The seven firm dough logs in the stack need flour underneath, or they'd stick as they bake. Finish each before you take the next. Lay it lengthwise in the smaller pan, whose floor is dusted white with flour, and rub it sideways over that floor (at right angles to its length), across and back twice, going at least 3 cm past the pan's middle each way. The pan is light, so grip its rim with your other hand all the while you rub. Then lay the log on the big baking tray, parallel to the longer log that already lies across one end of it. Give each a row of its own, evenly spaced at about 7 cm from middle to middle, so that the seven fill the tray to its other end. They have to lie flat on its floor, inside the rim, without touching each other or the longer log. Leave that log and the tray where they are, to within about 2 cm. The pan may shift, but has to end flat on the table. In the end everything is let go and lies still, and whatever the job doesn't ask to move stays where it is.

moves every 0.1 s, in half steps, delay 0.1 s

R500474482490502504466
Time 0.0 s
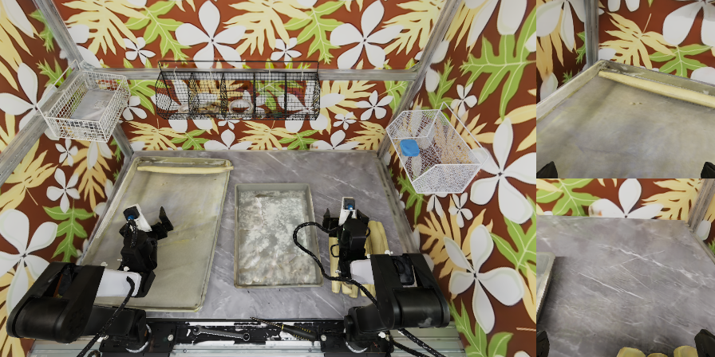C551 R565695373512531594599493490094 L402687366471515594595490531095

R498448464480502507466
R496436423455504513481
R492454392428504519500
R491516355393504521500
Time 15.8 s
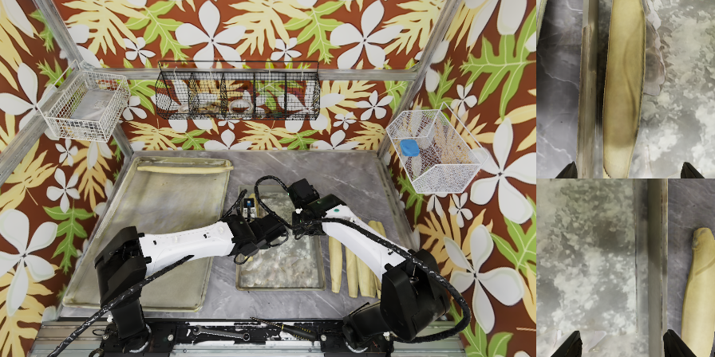C551 R535691353505593536600496495052 L489692353498583555600498506069

R651486437514502504500 L516510593476506506500
R639492442511496503500 L504524531477510510500
R635500443508490503500 L503528495481512509500
R607506449503486503500 L498526480485510508500
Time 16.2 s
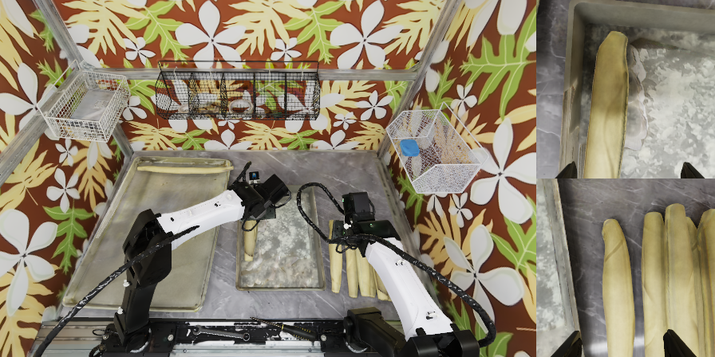C551 R564687345509589545598499482052 L492690370499587550600497508069

R579508459501480504500 L499522484491506505500
R527512479500474506500 L501520489493504504500
R493514490498474507500 L500518492494502503500
R476514497500478506500 L500518492494502503500
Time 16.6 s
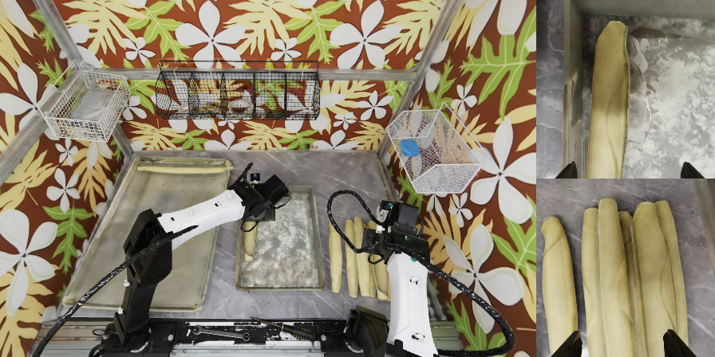C551 R580686339511588547598499480052 L491691369498588547600499505069

R477514499500484506500 L500516494
R482514498500488506500 L499512496
R485514498500490506500 L500508497
R487510498500494506500 L499504499
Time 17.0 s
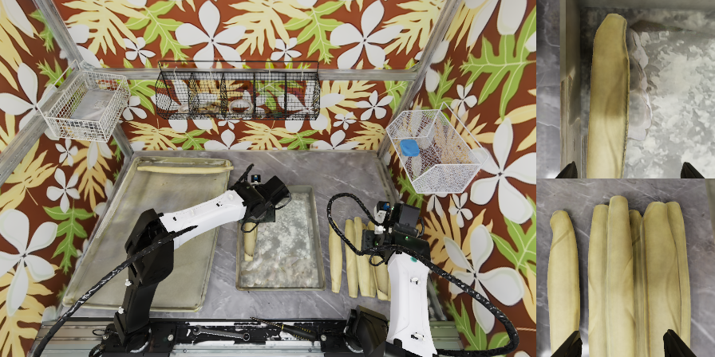C551 R579687338507588547599500486052 L491692368498589546600500504069

R493504501 L499504499
hold
hold
hold
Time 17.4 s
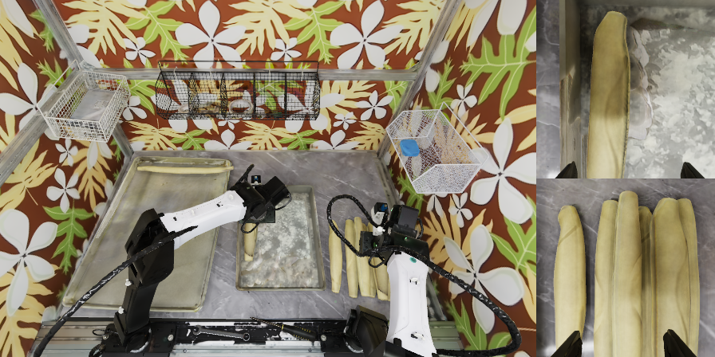C551 R577688338504588547599502489052 L491693368498589545600500504069

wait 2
L495520510489502499491
L490540519477504499491
L485566525466508498494
L476576530461508495500
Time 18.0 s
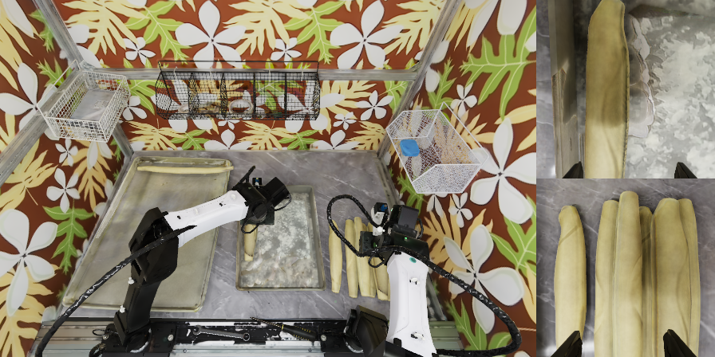C551 R577688338504588547599502489052 L491698368498592539600502502061

L474580513466506498500
L479582492473506500500
L491562487483506499500
L501546489492504497500
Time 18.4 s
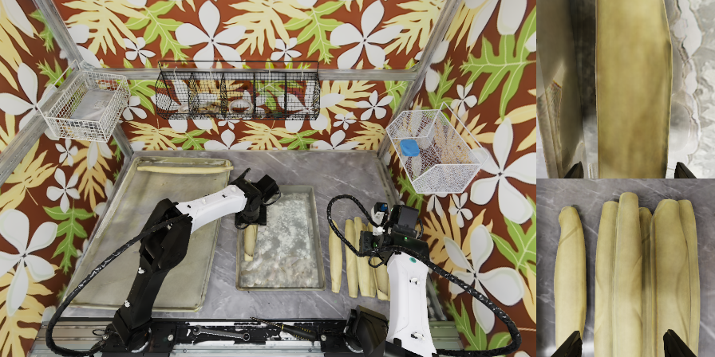C551 R577687338504588547599502489052 L485712370496598522600504501061

L508528503
L504522504
L503518506501500499460
L498516504500500500460
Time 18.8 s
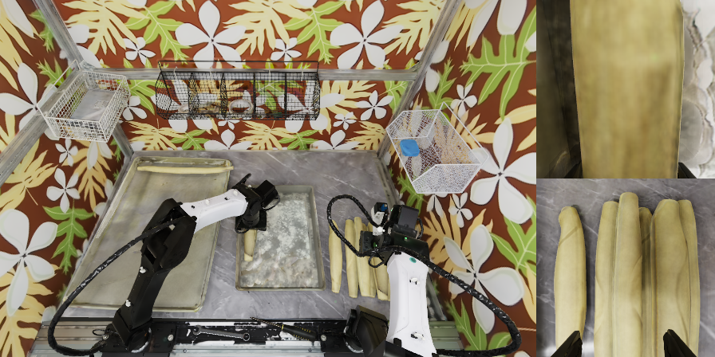C551 R577687338504588547599502489052 L485717369497598520600503500053

L500510506501500499460
L500510506501500499460
L510446518509500492460
L523382528516500485490
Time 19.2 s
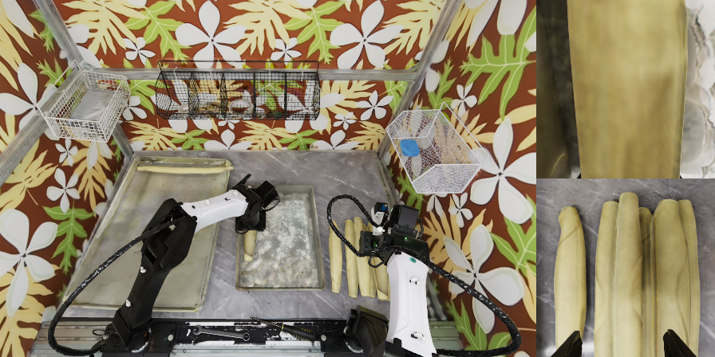C551 R577687338504588547599502489052 L485718369497598520600503500046

L518338529516498485490
L514302530516496485490
L464316546515474484490
L409348558511452482490
